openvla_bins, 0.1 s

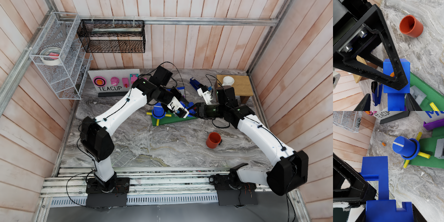R 110 5 851, -82 4 57, 57 14 81, 48. L 78 -24 837, 75 32 58, -57 77 30, 43. Camera 950, 2 -54 -84

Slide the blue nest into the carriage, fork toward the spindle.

128 129 128 128 128 128 12 128 128 128 128 129 128 115
